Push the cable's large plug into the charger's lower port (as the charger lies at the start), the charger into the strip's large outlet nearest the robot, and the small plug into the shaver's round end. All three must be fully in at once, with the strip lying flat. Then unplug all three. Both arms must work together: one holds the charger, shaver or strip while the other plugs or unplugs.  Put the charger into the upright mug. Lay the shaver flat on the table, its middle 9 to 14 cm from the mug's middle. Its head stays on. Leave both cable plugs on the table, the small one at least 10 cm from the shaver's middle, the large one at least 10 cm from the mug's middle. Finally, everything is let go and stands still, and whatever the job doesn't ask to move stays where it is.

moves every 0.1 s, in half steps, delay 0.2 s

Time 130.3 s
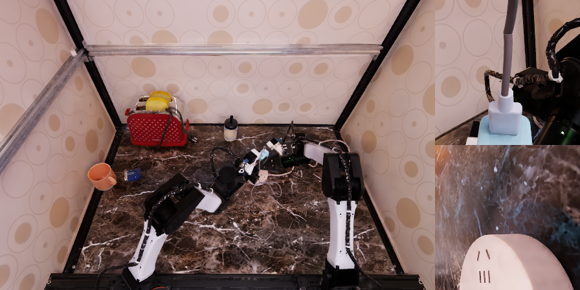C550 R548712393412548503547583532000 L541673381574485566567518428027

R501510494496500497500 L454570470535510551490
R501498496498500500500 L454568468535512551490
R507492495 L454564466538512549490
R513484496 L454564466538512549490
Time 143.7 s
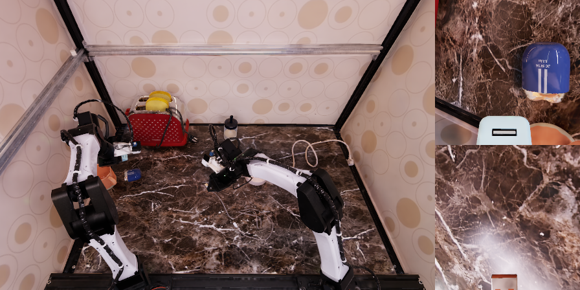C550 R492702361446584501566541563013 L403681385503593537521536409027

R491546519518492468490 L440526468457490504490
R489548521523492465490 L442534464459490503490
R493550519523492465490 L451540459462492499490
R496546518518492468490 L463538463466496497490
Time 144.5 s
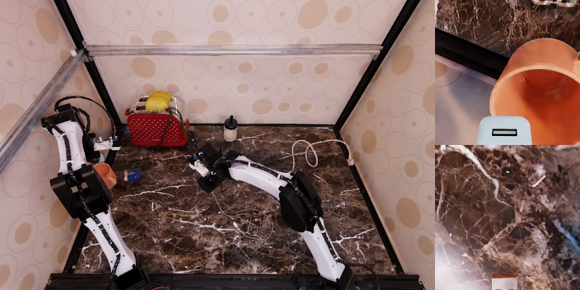C550 R487708367467592519565508575013 L383682384491598518531520407027

R501548504502500488490 L509528479483504492490
R500546502501500490490 L511528481483504492490
R498548502499500492490 L510530483485504492490
R498550500499500494490 L510530483485504492490
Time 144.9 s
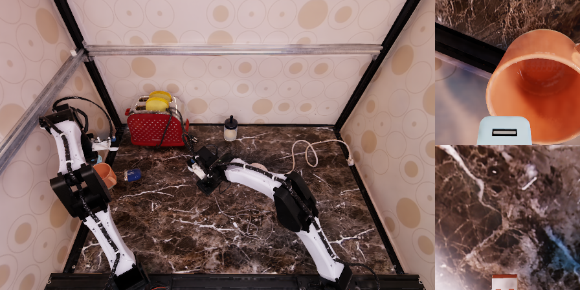C550 R488711369471593522564502576013 L382682383491598517531519407027

R498554498497500494490 L510526485487504492490
R501554496497500494490 L508518489491504495490
R501552496497500494490 L505508493494502497490
R501550494497500494490
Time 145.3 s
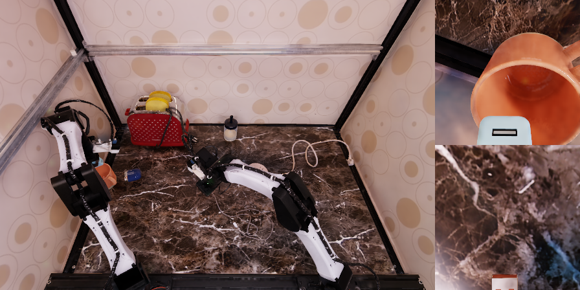C550 R487713369471593523564501577013 L383686381494599511530512405027

R501546494497502494490
R501542494495502493490
R501540494495502493490 L500498502
R501540492495502493490
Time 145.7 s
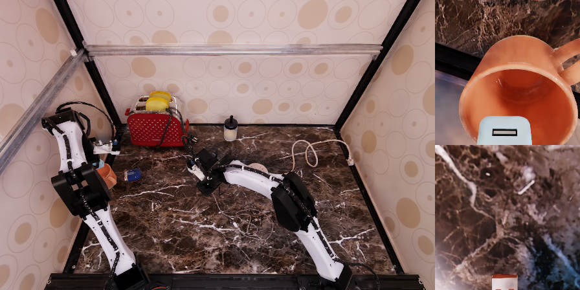C550 R487714369472593523564500577013 L383686380495599509530510405027

R501538494495502493490
R499532494497500496490
R498518498
hold
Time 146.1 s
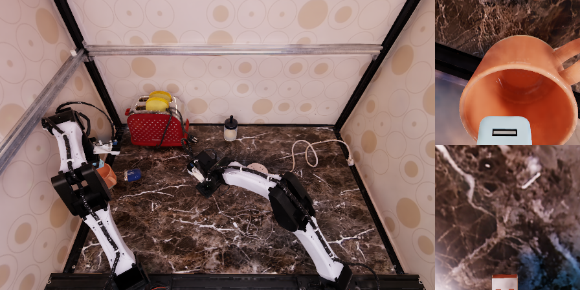C550 R488719368474594521564500577013 L383686380495599509530511405027

R497494504
R498494502
R500496502
R500496502
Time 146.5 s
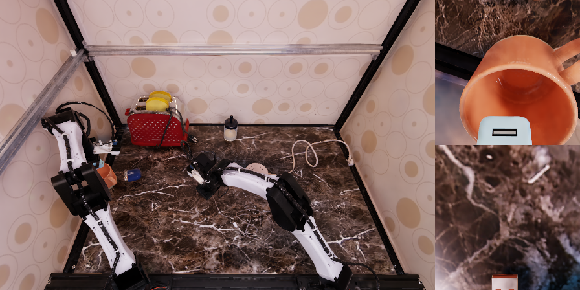C550 R488720368475594521564500577013 L383686380495599509530511405027

R500496502
hold
hold
hold
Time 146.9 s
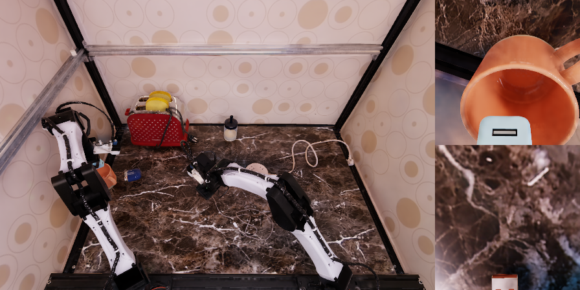C550 R487720368474594521564500577013 L383686381495599510530511405027

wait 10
L500502500
L498508500
L498526500494500497490
L496538499491500495490
L496552501489500492490
L496568501483500490490
L496574501485500492490
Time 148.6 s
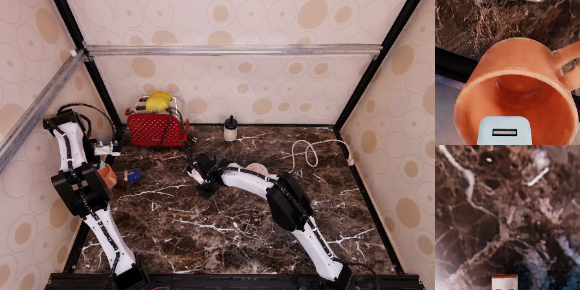C550 R487720368474594521564500577013 L383689380496600507530508405027

L496564499489500492490
L496544499493500495490
L496538499494500497490
L496542499494500497490
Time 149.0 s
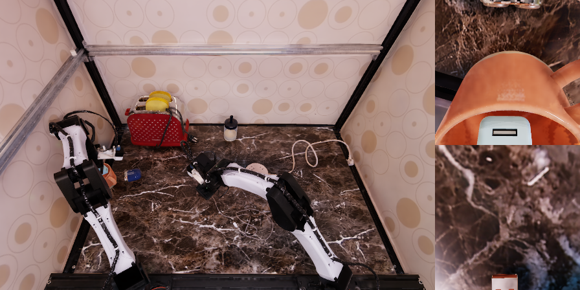C550 R487720368474594521564500577013 L383697380499600502530502405027

L498544498495500495490
L496542499495500495490
L496536501494500497490
L496538499494500497490
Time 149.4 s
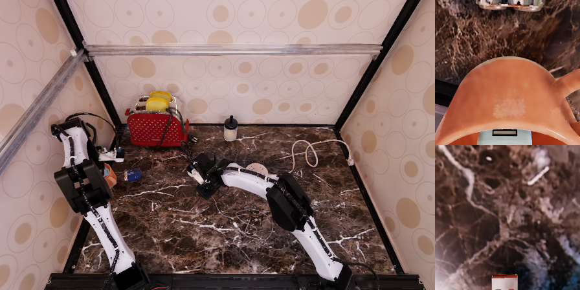C550 R487720368474594521564500577013 L383700380500600501530501405027

L498540498495500495490
L499538496493500495490
L498532498494500497490
L498528498494500497490
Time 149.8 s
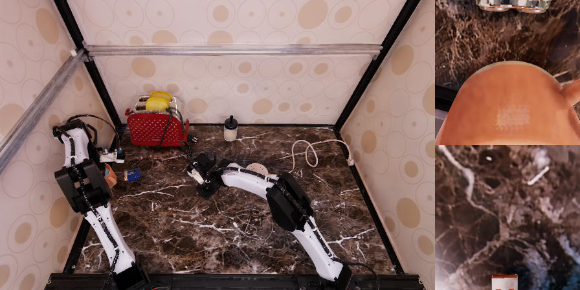C550 R487720368474594521564500577013 L383703381500600501530501405027

L499524496
L499522496494500497490
L499522496494500497490
L499520494494500497490
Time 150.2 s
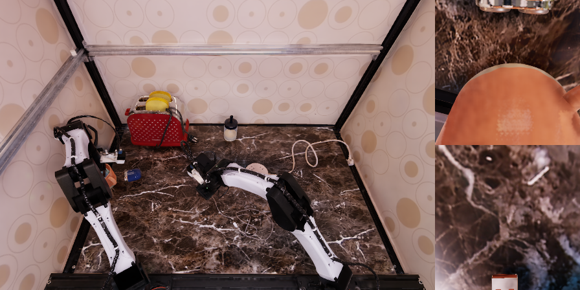C550 R487720368474594521564500577013 L383704381500600501530501405027

L499518496494500497490
L499512496
L498506498
L500498498
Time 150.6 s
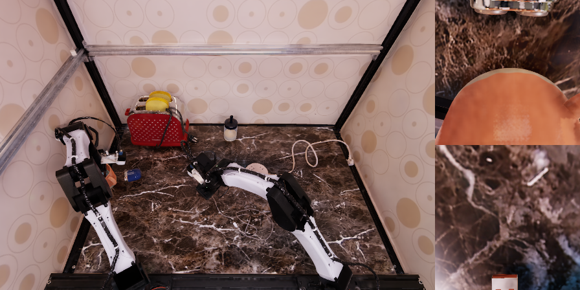C550 R487720368474594522564500577013 L383706380501600498530498405027

L500496500
L502496500
L502496500
L502496500
L502496500
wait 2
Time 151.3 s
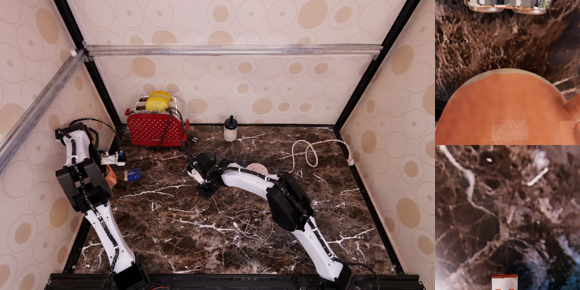C550 R487720368474594522564500577013 L383706380501600498530498405027

hold
R500500500500500500518 L500498502502500498514
R500500500500500500518 L500498502502500498510
R500500500500500500515 L500498500502500498509
L502500502
hold
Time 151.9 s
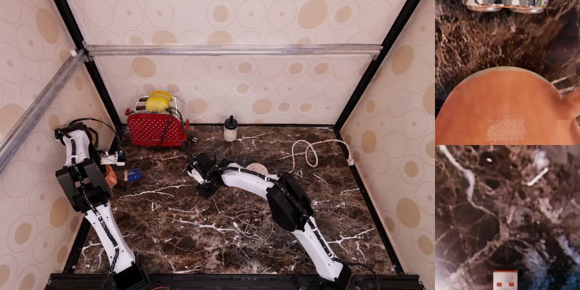C550 R487720368474594522564500577030 L383706380501600497530497405037

L501500504
R500492500 L502492502
R500484500 L502484502
R500462500 L502462502504500503500
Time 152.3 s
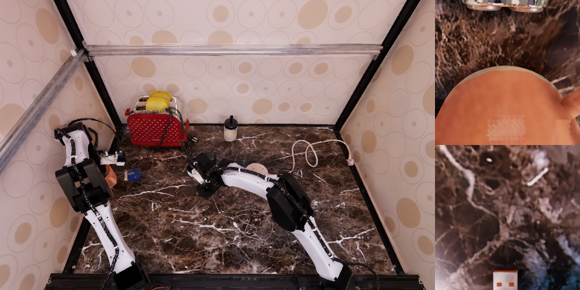C550 R487720368474594522564500577030 L383706380502600498530497405037

R500442500 L500442502505500505500
R504422499500500500515 L504422497509500507508
R512412498500500500515 L512408489511500508508
R536410489498500500525 L536400473511500508522
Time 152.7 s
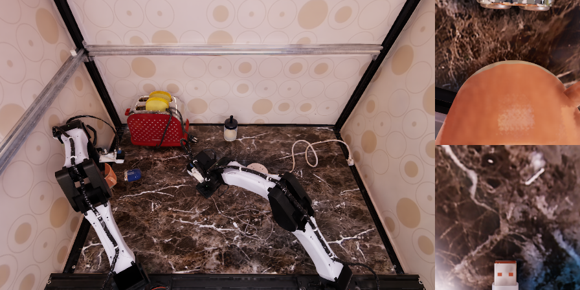C550 R487714369474594522564500577037 L382702381501600501530501405040

R555412483498500498517 L555392463513500508517
R561428482496500497517 L566410456509500505517
R558452486497500496509 L565434464506498503509
R544476486495500493505 L554462473502498500505
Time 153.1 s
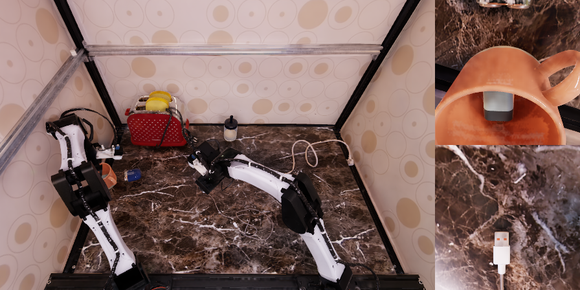C550 R492698367472593524564500576065 L387688377498600507529507405065

R534494484493498493500 L542478475
R528500486493498493500 L533482478
R524498489495498495500 L527478481
R521494493494498497500 L524476483
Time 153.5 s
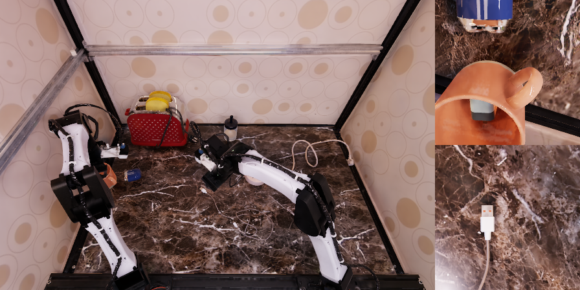C550 R497693366473593524565499576070 L394684374498600507529507404070

R519492492 L524476483
R517494492 L525478481
R517496492 L525480481
R517496492 L525480481
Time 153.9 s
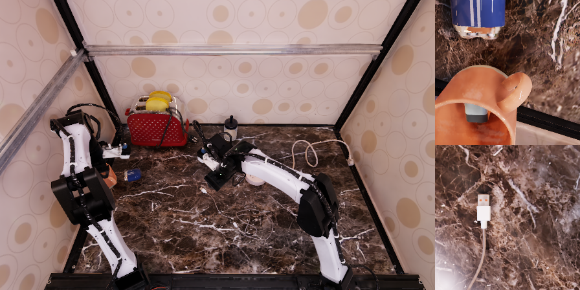C550 R500691366473593524565499576070 L396682373498600508529508405070

R515500492 L520480485
R511502493 L514484488
R509504495 L510486489
R507506495 L508488489
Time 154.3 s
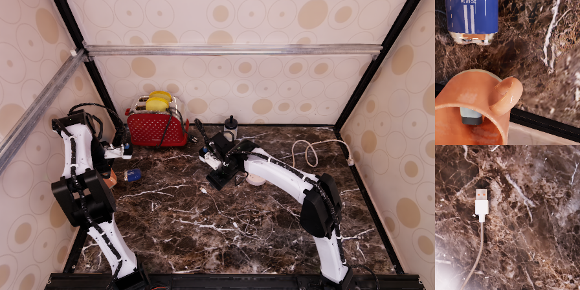C550 R501690365473593523565499576070 L399681372498600508529508405070

R507506495 L510488489
R506506497 L508488489
R504506497 L507488491
R504506499 L503492494
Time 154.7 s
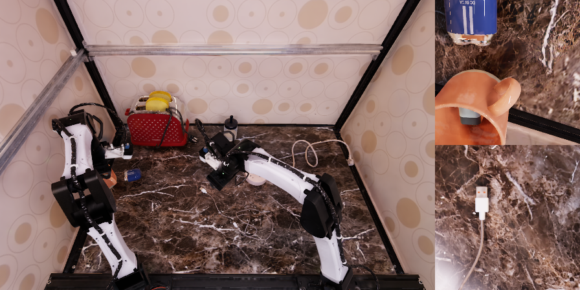C550 R501690365474594523564500577070 L399680371498600508529508405070

R500504498
hold
L496504499
hold
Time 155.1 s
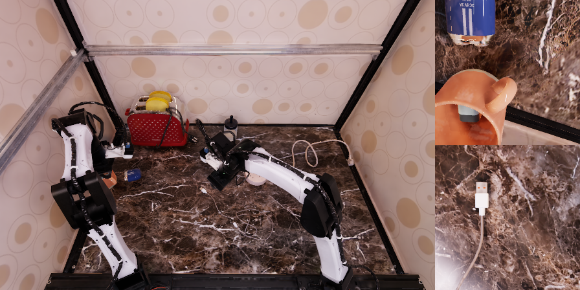C550 R502690364474594521564500577070 L400679370498600508530508405070

hold
hold
hold
hold
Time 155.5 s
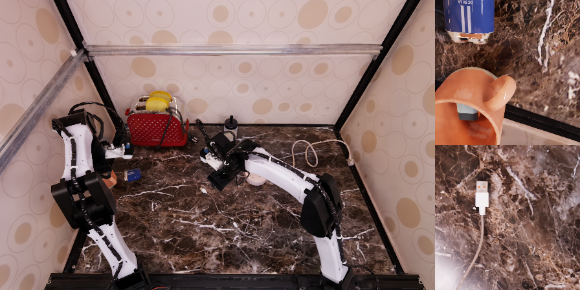C550 R502690364474594521564500577070 L400679370497600508530508405070

hold
hold
hold
hold
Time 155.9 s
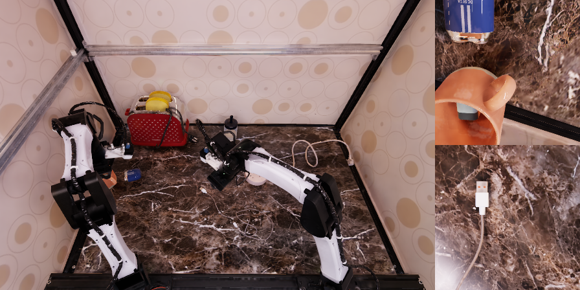C550 R502690364474594521564500577070 L400679370497600508530508405070

hold
hold
hold
hold
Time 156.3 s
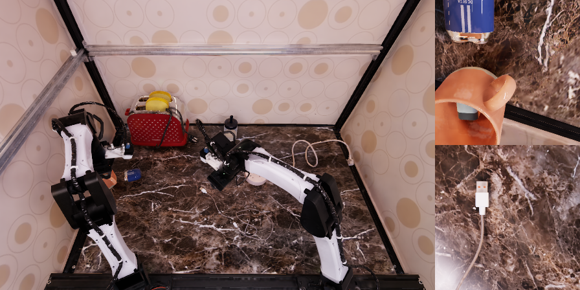C550 R502690364474594521564500577070 L400679370497600508530508405070

hold
hold
hold
hold
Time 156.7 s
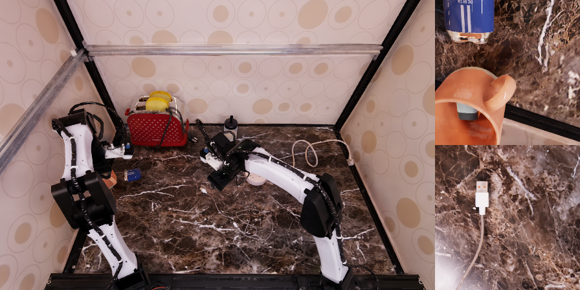C550 R502690364474594521564500577070 L400679370497600508530508405070

done
